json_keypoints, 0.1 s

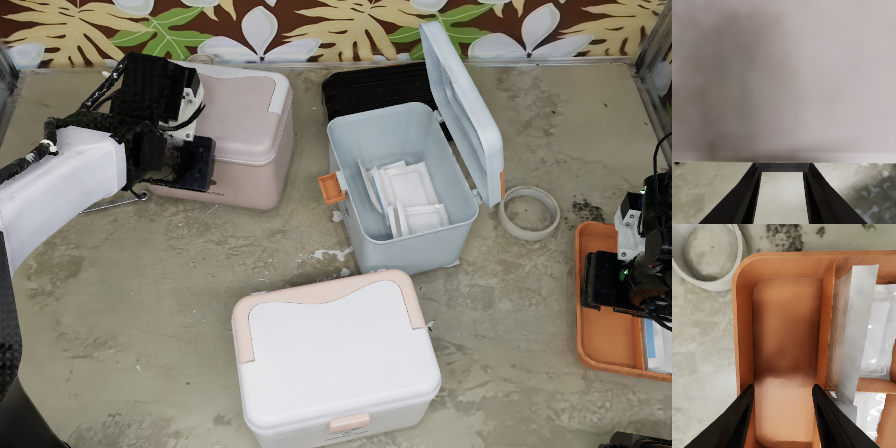R 243 -352 66, 28 -6 -96, -22 -98 0, 60. L 426 194 124, 53 -10 -84, -19 -98 0, 42. Camera -98 16 789, 54 -2 -84, -3 -100 0
{"right": {"points": [210.3, -344.9, 181.0, 251.9, -312.9, 65.9, 234.6, -391.3, 65.8]}, "left": {"points": [362.6, 206.7, 225.0, 420.2, 163.6, 124.0, 432.0, 224.9, 123.8]}}

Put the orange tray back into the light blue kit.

{"right": {"points": [210.6, -343.9, 189.6, 256.8, -295.0, 74.6, 231.8, -408.3, 74.9]}, "left": {"points": [362.1, 204.5, 223.6, 418.0, 166.2, 121.3, 428.7, 216.8, 121.2]}}
